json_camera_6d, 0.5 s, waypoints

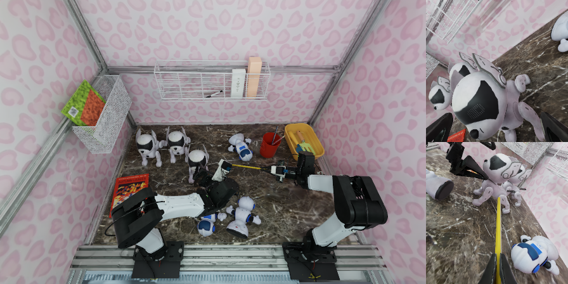R 237 126 860, -94 -8 33, 14 -98 15, 6. L -22 120 822, -24 -60 76, 76 37 53, 97. Camera 884, -1 -62 -79
{"right": {"position": [0.237, 0.126, 0.860], "rotation": [-0.310, -0.186, -0.932, 0.139, -0.979, 0.149], "gripper": 0.006}, "left": {"position": [-0.022, 0.120, 0.822], "rotation": [0.602, -0.705, -0.374, 0.762, 0.370, 0.531], "gripper": 0.097}}

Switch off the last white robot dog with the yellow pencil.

{"right": {"position": [0.238, 0.127, 0.860], "rotation": [-0.307, -0.191, -0.932, 0.142, -0.978, 0.153], "gripper": 0.000}, "left": {"position": [-0.046, 0.130, 0.813], "rotation": [0.551, -0.766, -0.331, 0.752, 0.283, 0.595], "gripper": 0.097}}
